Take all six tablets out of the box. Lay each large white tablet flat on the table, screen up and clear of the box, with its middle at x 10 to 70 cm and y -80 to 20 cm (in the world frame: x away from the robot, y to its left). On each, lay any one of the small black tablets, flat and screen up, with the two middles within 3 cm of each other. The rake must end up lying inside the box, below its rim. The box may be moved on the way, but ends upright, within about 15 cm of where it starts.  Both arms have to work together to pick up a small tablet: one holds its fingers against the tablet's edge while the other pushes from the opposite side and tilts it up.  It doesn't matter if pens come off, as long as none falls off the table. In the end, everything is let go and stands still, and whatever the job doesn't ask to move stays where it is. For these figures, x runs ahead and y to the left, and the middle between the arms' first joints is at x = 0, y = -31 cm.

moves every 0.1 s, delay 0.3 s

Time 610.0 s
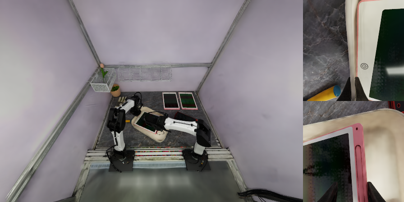C551 R518695339503588547580526446046 L464707364505600497586495449003

R470484518512490532500 L506529472486504501498
R469481520515492533500 L506529472486504501498
R468478522518495534500 L506528472486504501498
R466474524521498536500 L506529472486504501498
R464467525524499538500 L506528472486504501498
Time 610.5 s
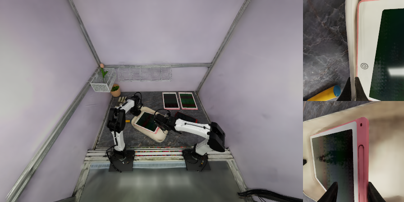C551 R518697338475586545576546454046 L464707364505600497586495449003

R463461525525500539500 L506529472486504501498
R471462520523500536500 L506528472486504501498
R479468515520500532500 L506528472486504501498
R486473510515500524500 L506528472486504501498
R490475508511500517500 L506529472486504501498
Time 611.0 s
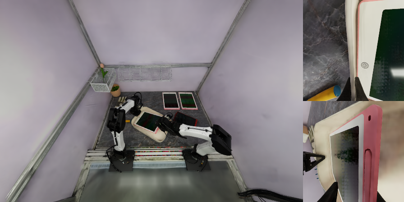C551 R511696343453567557560572465045 L464707364505600498586495449003

R492476507508500513500 L506528472486504501498
R495482505505500509500 L506528472486504501498
R498488503504500506500 L506529472486504501498
R500492502503500505500 L506529472486504501498
R501494501502500504500 L506528472486504501498
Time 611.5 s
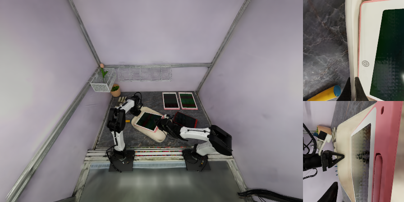C551 R507690345442551563546585474045 L464707364505600498586495449003

R501496501 L506529472486504501498
R500496501 L506528472486504501498
R500497500 L506528472486504501498
L506528472486504501498
L506528472486504501498
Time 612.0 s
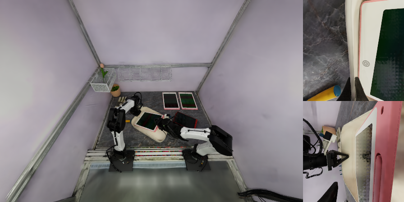C551 R507689345440548564543587475045 L464707364505600498586495449003

L506529472486504501498
L506529472486504501498
L506528472486504501498
R501504499500500499460 L508517482491503499540
R503507499500500499460 L509505491496503497540
R503507498500500500477 L510496499500502496534
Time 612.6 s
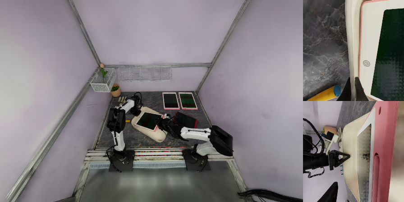C551 R507688345440547564542587476045 L464707364505600498586495449003

R502506499501500500495 L507477505502501496510
R500503500 L506463505503500496505
R500503500 L505459505503500496500
R500503500 L503455501502502497500
R500503501 L501453496500503498500
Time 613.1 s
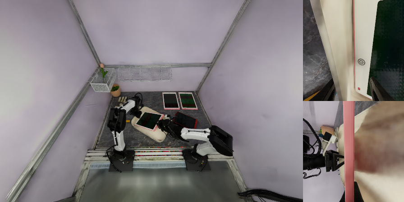C551 R508691344441549564544586475005 L466704363505600496585493447049

R500503501 L500458495499503498500
R506492497504500507496 L490470491499510498500
R512482494508500514496 L481483487499517499500
R518475490510500517496 L478492487499519500500
R517466491512500520496 L480496489499519500500
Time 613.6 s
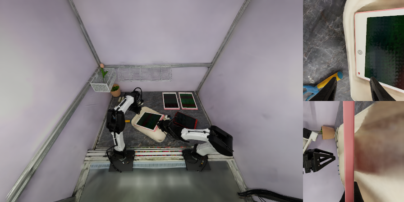C551 R510693343440547565542587476005 L464690363506600497582494443049

R514458493513500522496 L485498490499518500500
R513457493513500523496 L486498492500517500500
R514455488514498525496 L480498491501520500500
R515454483515495526496 L474497490501523501500
R506460503512493521496 L476496491501521501500
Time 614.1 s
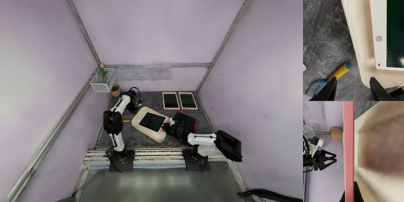C551 R519688338434533568530594483005 L457689361505600495570493429049

R495464524510491515496 L482497493501518501500
R489470530508492510496 L491498494501514500500
R483474531507491507496 L493499494501511500500
R480473531508490506496 L493498495501510500500
R479475538507490505496 L491498496501509500500
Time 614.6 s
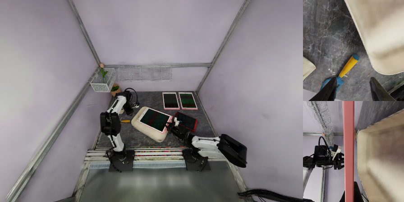C551 R526684343431519569516598490005 L449689358503600494554494416049

R484477529507493505496 L494498498501507500500
R485479529507493504496 L494499497501506500500
R484481531506492503496 L493499496501507500500
R483483541505493502496 L492499496501507500500
R487483531505495502496 L493498497501506500500
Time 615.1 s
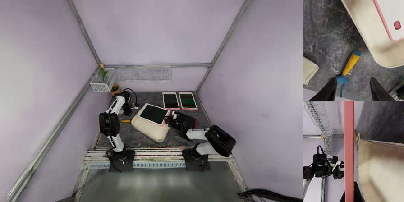C551 R522683355427518565516598490005 L446688357502600494546494412049

R487488530504494501496 L494498498501506500500
R487493531502493500496 L494498497501507500500
R485496541501493499496 L492498497501507500500
R487496546501494499496 L491498496501507500500
R486495544502494499496 L491498496501508500500
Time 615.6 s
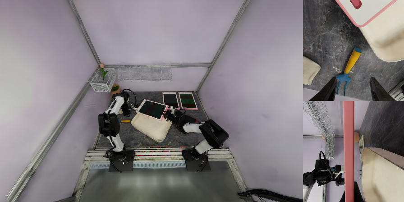C551 R519681368424517562516598492005 L443689356501600494540494409049

R485496542501493499496 L491499496501508500500
R486498542501493498496 L492499496501509499500
R486499543500493498496 L491499496501509500500
R487501543500493498496 L492499496502508500500
R487502543500493498496 L492499497502508500500
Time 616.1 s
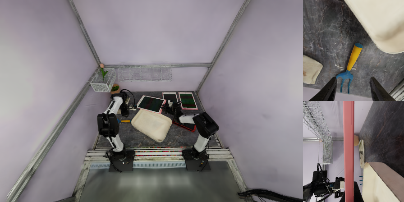C551 R516681389422519560518598492005 L439688355500600494532494405049

R487504542499493498496 L492498498502508500500
R487504541499493498496 L491498499502508500500
R487504541500493499496 L492499498502509500500
R487504542501493499496 L492499498502509500500
R488505542501493499496 L492499498502509499500
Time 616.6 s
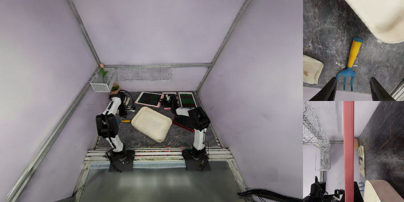C551 R512682407420522556521598492005 L435688354499600494523495403049

R490505528501494499496 L494499499502506499500
R492517521500495498496 L494499499502506499500
R492529517499496497496 L494499498502507500500
R491536520499497497496 L493499498502507500500
R493530515499497498496 L495499499502506500500
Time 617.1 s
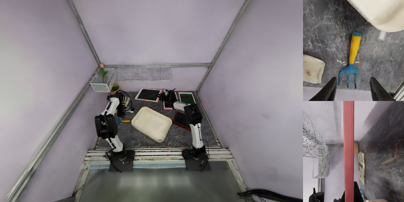C551 R510683420419522554522597493005 L432688353498600494516495401049

R493526508499498497496 L496499499501505500500
R493519505500498497496 L497499499501505499500
R491513506502498498496 L496499499501504499500
R491509506503498499496 L497499499501503499500
R492511505502498498496 L498500499501503499500
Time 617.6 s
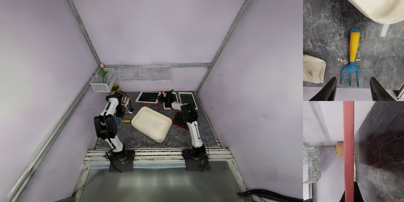C551 R509697424420529552527595488005 L430688353497600495509495401049

R493512504 L499500499501503499500
R492511504501498498496 L499499499
R491510504 L498500499
R491509504 L499500499501502499500
R490511503501499499496 L499499499
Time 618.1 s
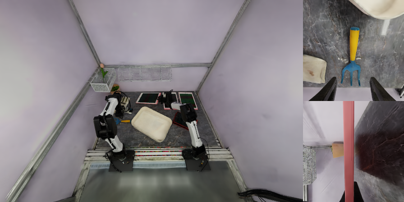C551 R509701425420532551530595488005 L429688353497600495507495400049

R490513501500499498496 L499500499
R490514501 L499500499501502500500
R490514500
R491514500
R492513500
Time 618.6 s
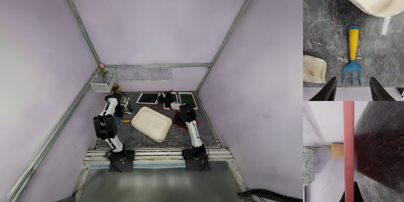C551 R508702426421532552531595489005 L428688352497600495505495400049

R492514499
R492513500
R493513498
R495512497497498499496
R497511496497499499496
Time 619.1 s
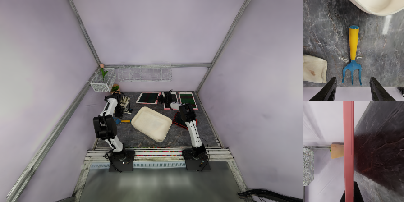C551 R507703427421531552531595491005 L428688352497600496504496400049

R498510496497499499496
R499510496497499499496
R499510496497499499496
R499509496497499499496
R499509496497499499496
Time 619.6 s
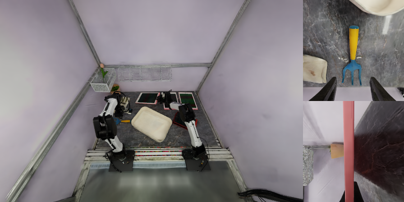C551 R506703427420530552531595491005 L428688352497600496504496400049

R499509496497499499496
R499509496497499499496
R499509497497499499496
R499509497497499499496
R500508497497499499496
R500508497497500499496
R500507497497500499496
R500507497
R500506497
R500506498
R500506498
R500505498
R499506498496500495540
R498506499495500490540
R503508501497500484527
R511491512505501482500
R518491514506502482500
